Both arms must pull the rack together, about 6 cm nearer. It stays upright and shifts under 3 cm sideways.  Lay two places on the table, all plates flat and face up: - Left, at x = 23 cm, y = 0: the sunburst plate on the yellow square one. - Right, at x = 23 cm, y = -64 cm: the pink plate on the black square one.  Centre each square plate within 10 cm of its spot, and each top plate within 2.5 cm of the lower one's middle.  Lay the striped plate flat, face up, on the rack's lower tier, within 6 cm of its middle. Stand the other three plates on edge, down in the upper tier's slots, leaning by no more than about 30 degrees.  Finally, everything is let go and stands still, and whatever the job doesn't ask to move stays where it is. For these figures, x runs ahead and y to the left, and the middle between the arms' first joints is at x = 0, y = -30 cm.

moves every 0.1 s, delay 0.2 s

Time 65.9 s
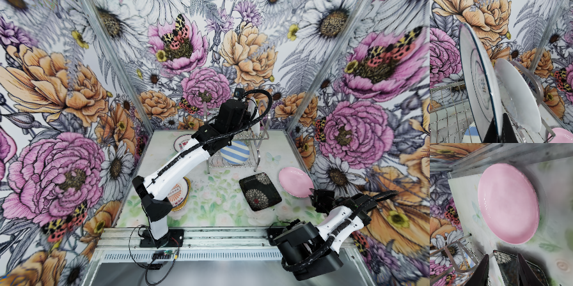C549 R623668310504569572494572431031 L533587368547520586588487455005

L501506502
L501506502
L502506502
L500510502
L498515503
L497521503498500502496
L495516500
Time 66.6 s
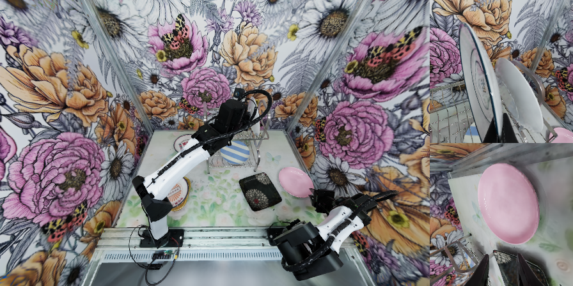C549 R623668310504569572494572431031 L533589368546521586589488455005

L495504496503501496496
L495496494505501494496
L495493494506501493496
L496498496504500494496
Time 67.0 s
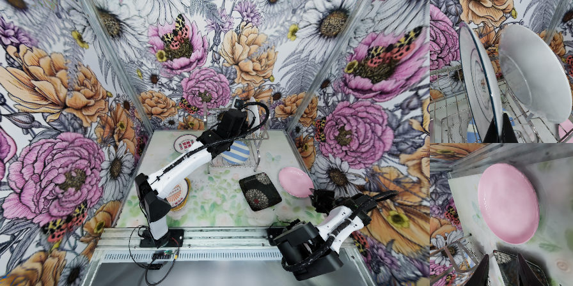C549 R623668310504569572494572431031 L533603370544529585590492456005

L496502497503500495496
L496506497502500496496
L497505498
L498504499
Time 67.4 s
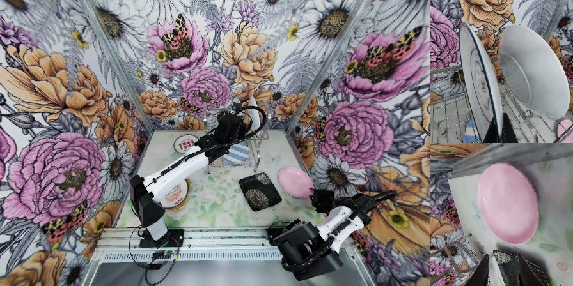C549 R623668310504569572494572431031 L532603369546523586589490455005

L499504500
L499504500
L499504500
L498504499
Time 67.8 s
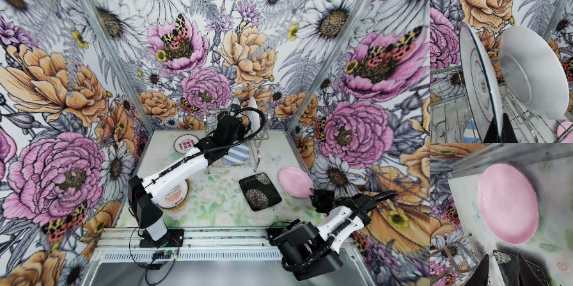C549 R623668310504569572494572431031 L532604369546521586589489455005

L498504499
L498504500
L498503500
L498503500
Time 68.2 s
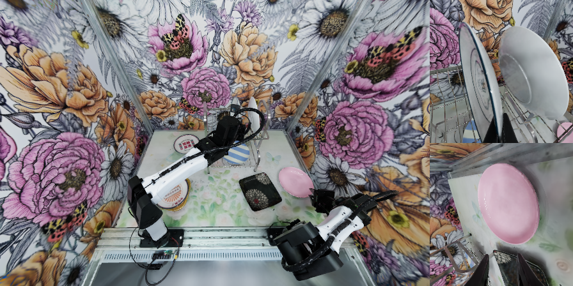C549 R623668310504569572494572431031 L532604368546520586589489455005

L498503500
L498503500
L499504500
L500504499
L500504499
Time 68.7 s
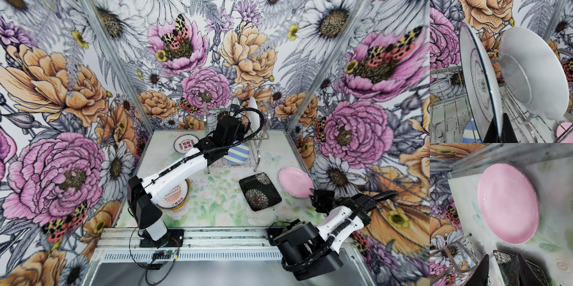C549 R623668310504569572494572431031 L532603369547520586588488455005

L501504500499500501514
L502504500499500502509
L503503499499499502519
L505500498500499501511
L501497491501499500509
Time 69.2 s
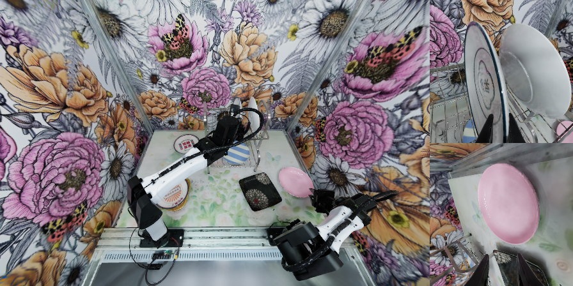C549 R623668310504569572494572431031 L531605368546522586589488455017

L497493484
L491492477501499501500
L489488471
L484485463502502503500
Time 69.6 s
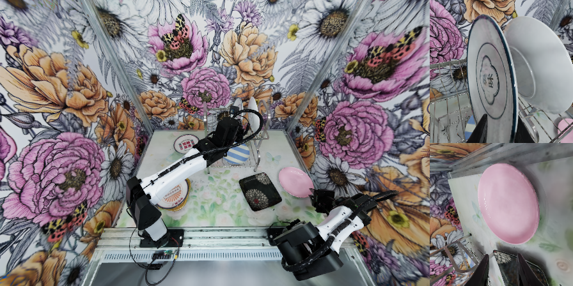C549 R623668310504569572494572431031 L530606367545524586589488456028

L480487457503504505500
L465493471504507513500
L453498488505510521500
L441503506506511527500
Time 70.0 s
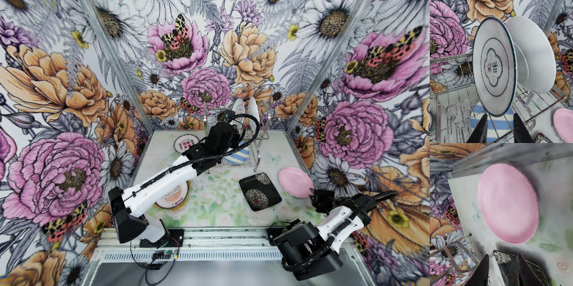C549 R623668310504569572494572431031 L523604356546526585589490455028

L434510515507511530500
L436517516507512532505
L441521516507514533505
L448530518507513533500
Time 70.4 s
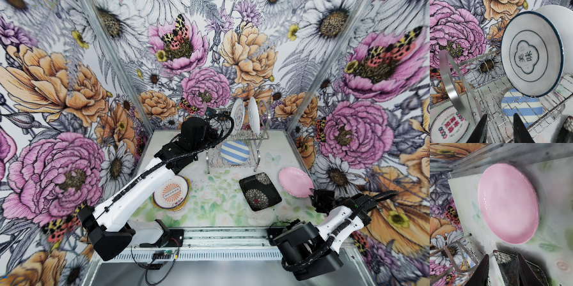C549 R623668310504569572494572431031 L499603359541532586588511454029

L453539520507513533500
L460550521506513533500
L464551524508512532500
L468551527509511532500
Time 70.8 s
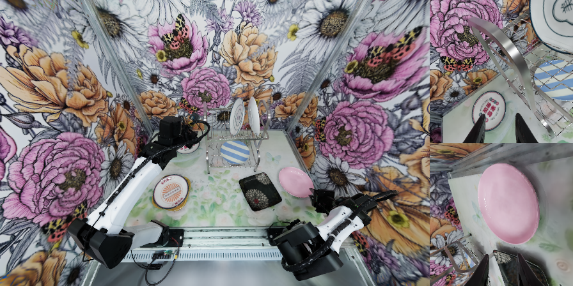C549 R623668310504569572494572431031 L475617366532544584579537451033

L471552531509510533500
L475555534509509534500
L476558536508508536500
L478560536508506537500
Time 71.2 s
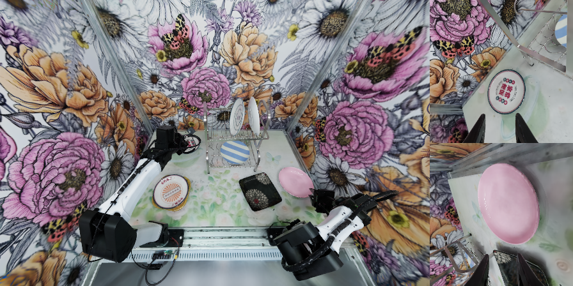C549 R623668310504569572494572431031 L460638372522553582561558446033

L479560537508505538500
L485559534507504537500
L489557531506503536500
L498550524504504529500
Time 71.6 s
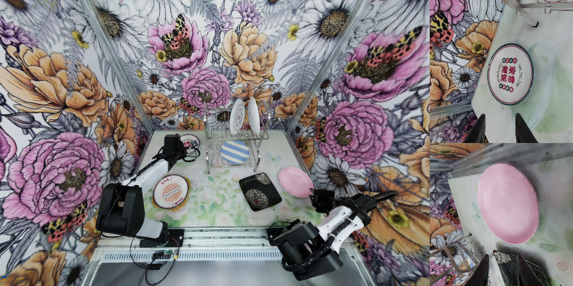C549 R623668310504569572494572431031 L452664379507561579535573441033

L507545518501505522500
L510523513503504514500
L508507511504503509500
L506496509505502505500
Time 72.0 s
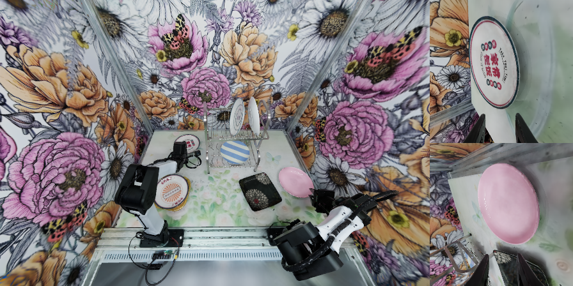C549 R623668310504569572494572431031 L449685383493564576514576437033

L506495508504502503500
L507497507503503502500
L508498506503503502500
L507499506503503502500
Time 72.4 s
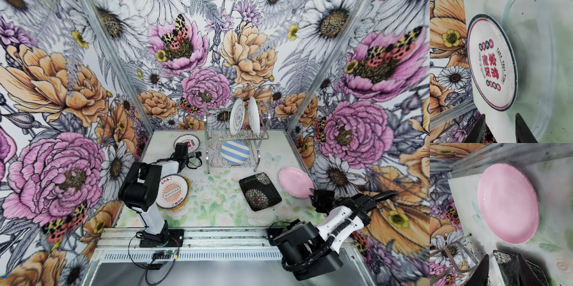C549 R623668310504569572494572431031 L449685384490563577511578438033

L505500504
L502500503
hold
hold
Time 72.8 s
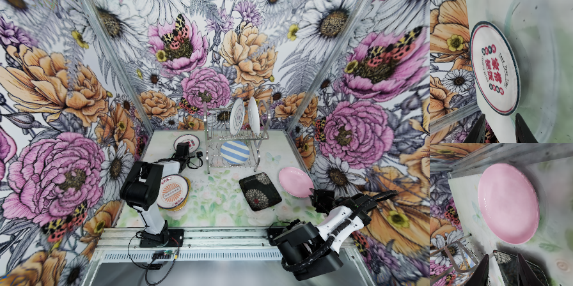C549 R623668310504569572494572431031 L451685386491561579508580440033

hold
hold
L499510503500499499505
L499521507
L498528508
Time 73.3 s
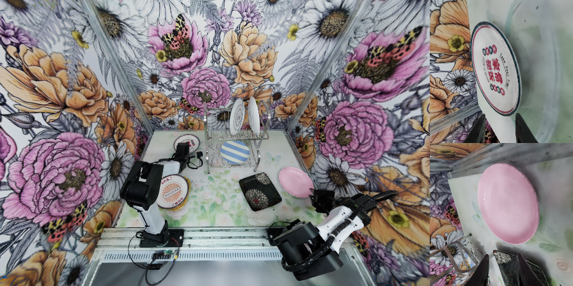C549 R623668310504569572494572431031 L451685386491560579507580440034

L498528507
L499516511
L499507514503500499500
L498502517503500499500
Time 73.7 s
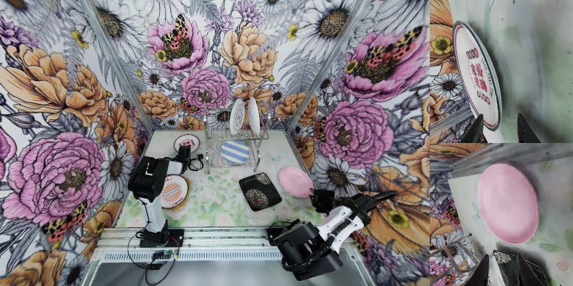C549 R623668310504569572494572431031 L451695387491562578507578438037

L497500519
L495502518
L495503516
L496503510
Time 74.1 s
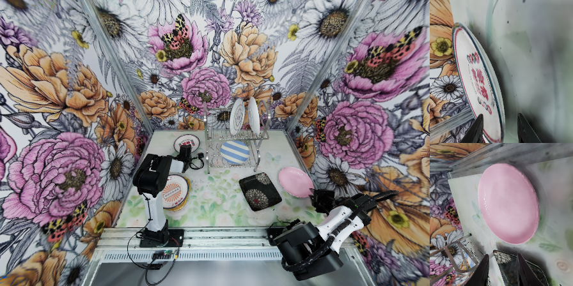C549 R623668310504569572494572431031 L451697392490560580507580441037

L497504504
L498504500
L497503500
L498503500498501499463
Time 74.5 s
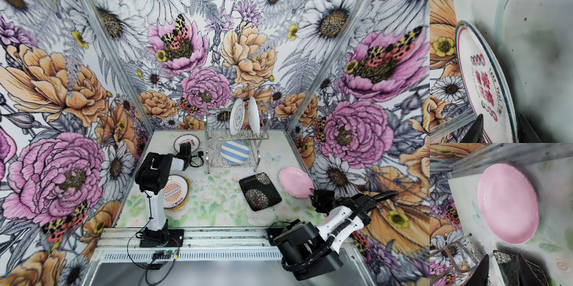C549 R623668310504569572494572431031 L451697396490559580507581442037

L497503500498501499463
L498501500499500499485
L499502499498500499495
L499502498498500500495
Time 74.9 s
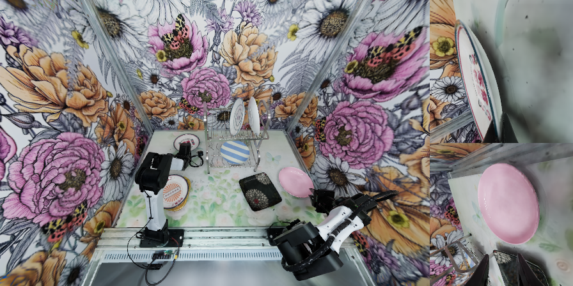C549 R623668310504569572494572431031 L450697396491559580507581441006

L499501498498500500495
L500500493502500500495
L501498489506500501495
L501491487508500501495
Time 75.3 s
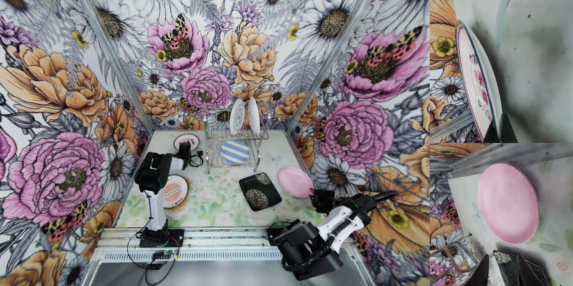C549 R623668310504569572494572431031 L450697396491559580507581441006

L501483488508500501495
L501470492506500501495
L501458496506499501495
L502446500506499501495
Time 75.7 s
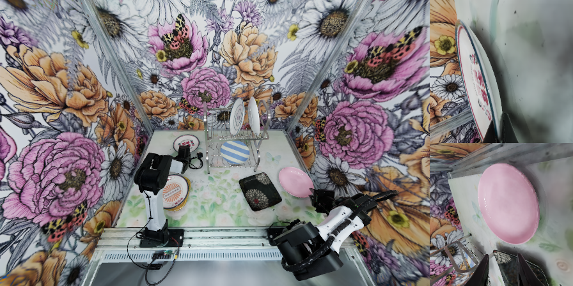C549 R623668310504569572494572431031 L450697393491557582507582444006

L502435503508499501495
L503441507510499500495
L503449511512499500495
L503460511511499500495
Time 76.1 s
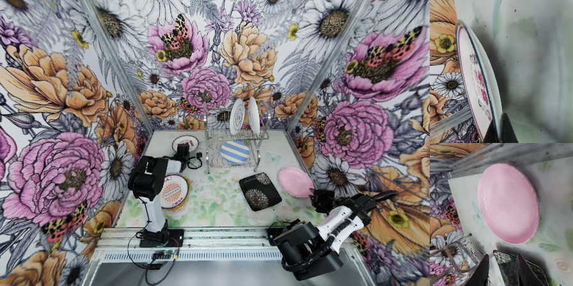C549 R623668310504569572494572431031 L449692390491561579506579439006

L503467510511499500495
L503465511511499500495
L504462513513499500495
L504463513513499500495
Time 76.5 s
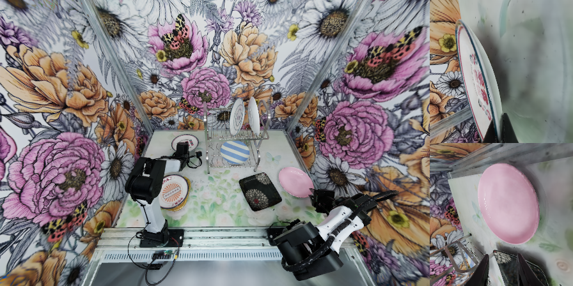C549 R623668310504569572494572431031 L449690389491562578506579439006

L503468512512500499495
L502477510509500499495
L500489506505500499495
L499498502
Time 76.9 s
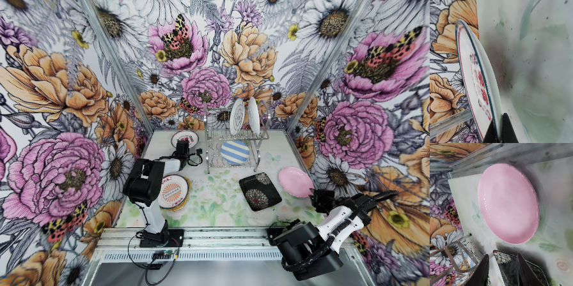C549 R623668310504569572494572431031 L450682392491555583506584445006

L499503500
L499504499
L500504499
L500504499
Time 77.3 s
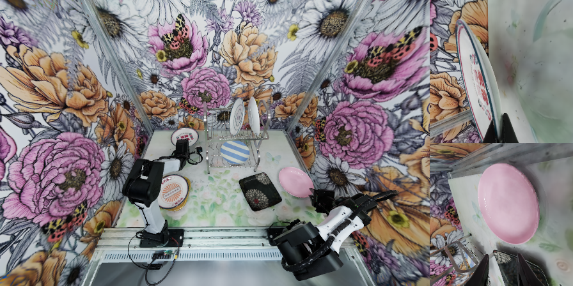C549 R623668310504569572494572431031 L450679393491552585507586449006

L500504499
L500504499
L501504499
L501504499
L501504499
L503492491495503492495
L505480483491505483495
L506456478491505476495
L505434479495502472495
L510423482497501472495
L514425480497501472495
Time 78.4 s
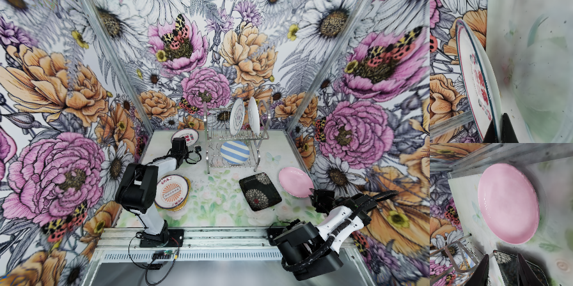C549 R623668310504569572494572431031 L451672389501557582515581444006

L517434477494501472495
L517441475492500473495
L518442475492500473495
L519439475493499474495
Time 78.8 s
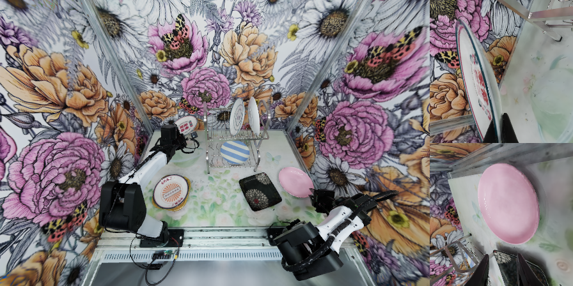C549 R623668310504569572494572431031 L455644387516550585535578448006

L523437475495499475495
L526435476496499475495
L533436476497500476495
L536438477497500477495
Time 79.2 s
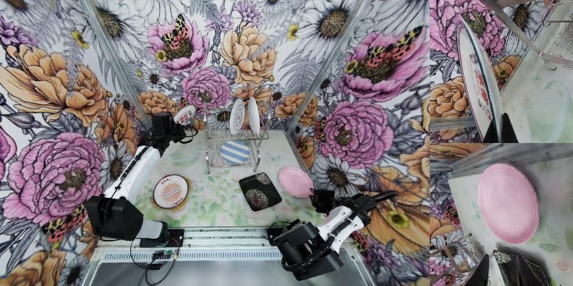C549 R623668310504569572494572431031 L460622383525545586553567449006

L539441477498500478495
L539443479498500479495
L539449482498499480495
L540453486497498480495
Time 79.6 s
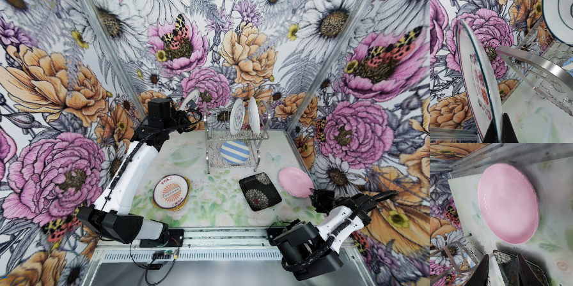C549 R623668310504569572494572431031 L473597376536534587566557451006

L542459488496497479495
L543462489496497478495
L543469489495497476495
L544474489494496475495
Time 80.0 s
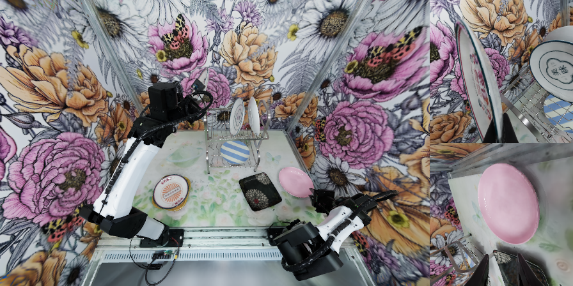C549 R623668310504569572494572431031 L488575370545520587575544451006

L539489491491495475495
L535501494488495476495
L528521495482493476495
L525533496479492475495
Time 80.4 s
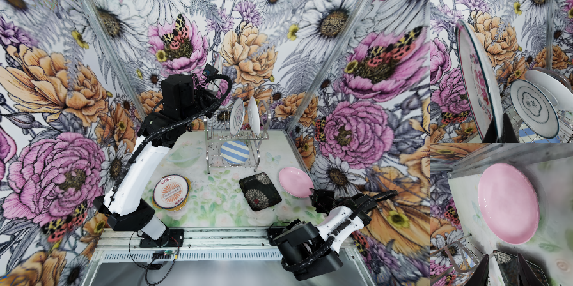C549 R623668310504569572494572431031 L504564363551511586582523448006

L522543499480493479495
L517546500482495484495
L506533508490497489495
L499518513498498491495
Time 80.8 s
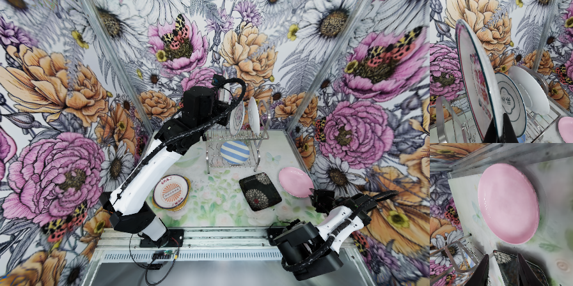C549 R623668310504569572494572431031 L515576361550519584586497449006

L494514518501498494495
L491517521501497497495
L492510515501498498495
L496503508
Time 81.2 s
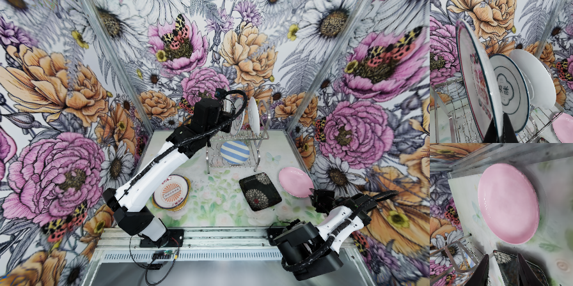C549 R623668310504569572494572431031 L516588365549524584587489452006

L499497502502500498495
L499496501
L499498501
hold
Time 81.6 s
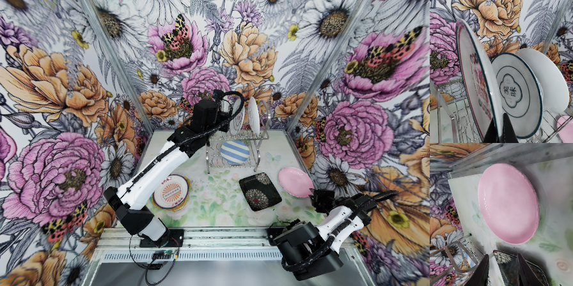C549 R623668310504569572494572431031 L515590368548524585588488453006

L498501500
L498501500
L497500500
L497497499
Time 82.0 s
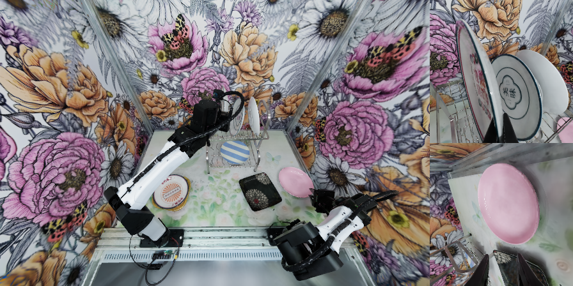C549 R623668310504569572494572431031 L515590368548523585588488453006

L498496499
L499497499
hold
hold
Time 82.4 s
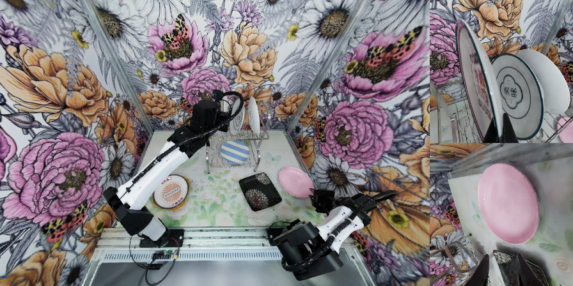C549 R623668310504569572494572431031 L515590368548523585588488453006

hold
L500505501
L499510501501500499495
L499517501
L499521501
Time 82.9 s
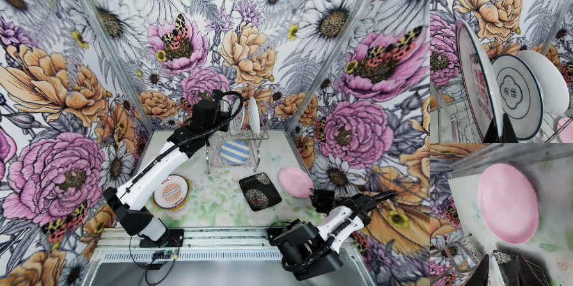C549 R623668310504569572494572431031 L514590368548522585588488453006

L500519502
L501518502
L500515501
L500513501502501498495
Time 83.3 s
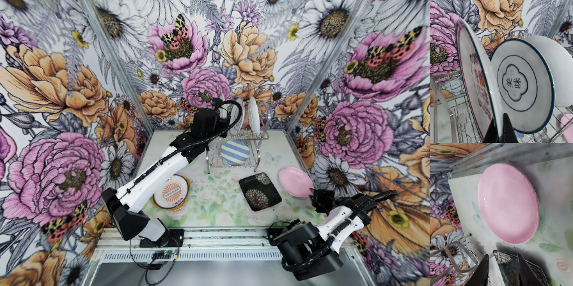C549 R623668310504569572494572431031 L514599368548524585588488454006

L498510501502501498495
L498508501503500498495
L498506501
L500505501
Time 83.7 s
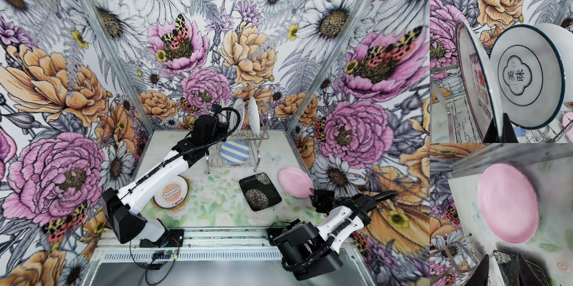C549 R623668310504569572494572431031 L514604368549522584587488453006

L501505502
L500505502
L500505502
L501505501
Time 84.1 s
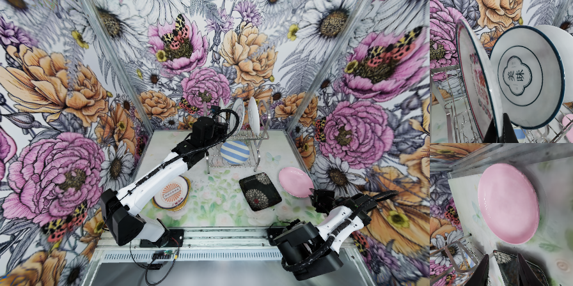C549 R623668310504569572494572431031 L513604368549520585587487453006

L500505501
L500505501
L500505501
L500505501
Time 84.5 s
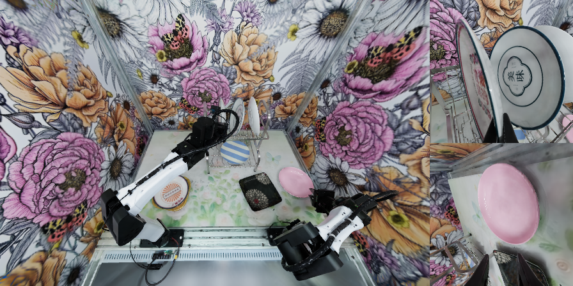C549 R623668310504569572494572431031 L513604368549520585587487453006

L500505501
L500505501
L500505501
R505513502502500497505 L501504501499500501514
R511527504503500494505 L502504501498500501507
R505542501501500497500 L503505500498500501518
R499545499500500500500 L504507499497500502510
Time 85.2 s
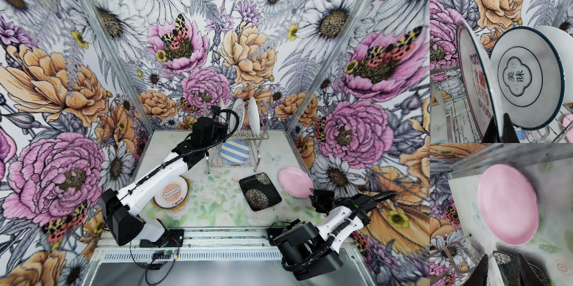C549 R623670310505569572494572431034 L514604368549519585587487452011

R501527500 L500507492497499502510
R504512502 L497506485497499502500
R506500503502500496500 L491505478496499503500
R505498502502500496500 L487504472496499503500
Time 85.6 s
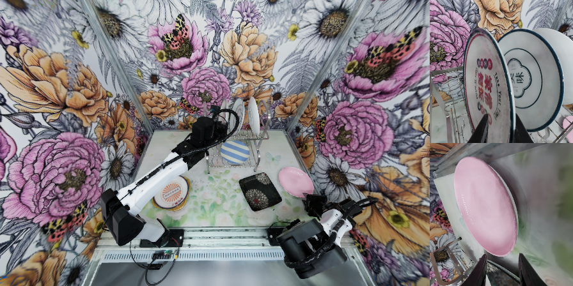C549 R621684309503570571491571430035 L513604368549518585587487453027

R502500501 L482503465494499501500
L479507459492498500500
L492525455484499496500
L507542454477500491500
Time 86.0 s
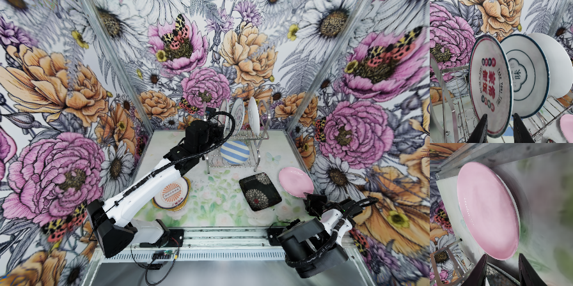C549 R623683310505569572493572431035 L508600360548516586587487453028

L523564456469502488500
L531579458464502486500
L534584462462502485506
L534581463461502484506
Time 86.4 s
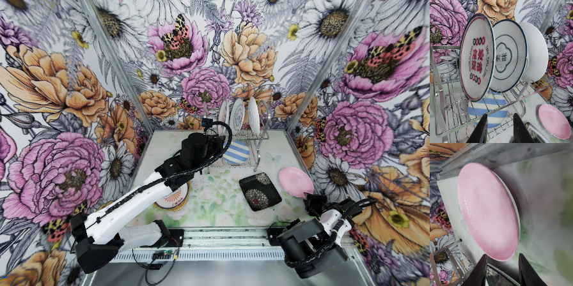C549 R623683310505569572494572431035 L511606345554523581583471453028

L535578467461501483500
L539578468461502483500
L541580468461503483500
L541577467461503482500
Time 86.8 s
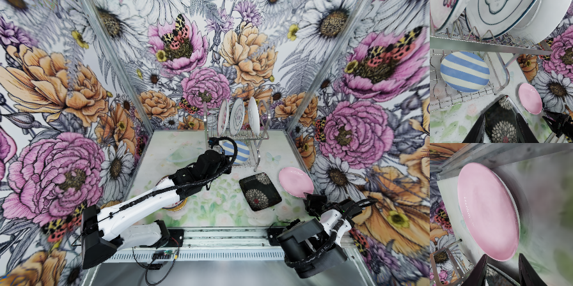C549 R623683310505569572494572431035 L521628335561539569575444465034

L541574466461503482500
L542571465462503481500
L540570465462503483500
L537570465463503485500
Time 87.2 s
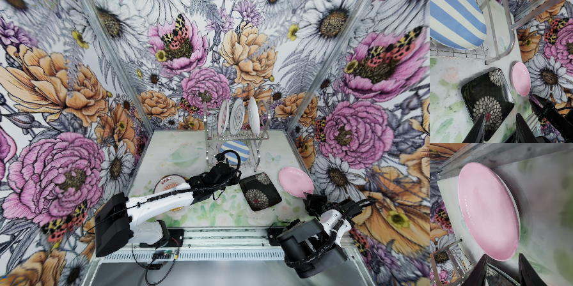C549 R623683310505569572494572431035 L532652326570550551564425486034

L527566469468502491500
L518562473474501497500
L510541480482501499500
L505523485488501500500
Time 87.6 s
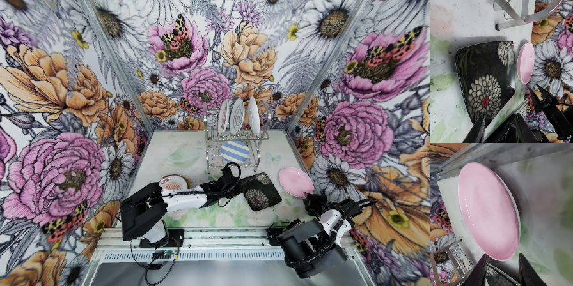C549 R623683310505569572494572431035 L541674319576555533555417510034

L502512489492501501500
L500512490494500502500
L499514490494500504500
L498515490494500504500
